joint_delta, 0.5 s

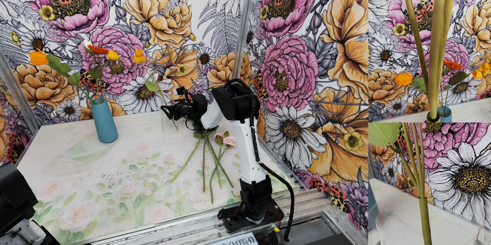R joints 11 121 60 63 -30 3, 518 -117 175, 75 66 3, 66 -75 -4, 70. L joints 46 67 111 -45 60 0, 244 348 577, 97 -25 -1, -25 -97 1, 4. Camera -284 7 633, 80 -20 -57, -25 -97 0

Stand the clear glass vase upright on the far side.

R573492472528811480460 L500500500500500500496
